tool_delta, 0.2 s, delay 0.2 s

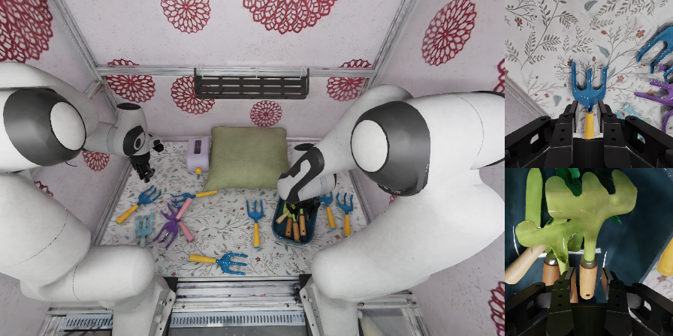R 216 813 407, 12 95 -28, 99 -13 -2, 32. L -447 740 546, -17 97 -15, 82 5 -56, 23. Camera 868, 1 78 63, 100 -1 0

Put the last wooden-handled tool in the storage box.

R494503445500500500499 L500500500500500500499
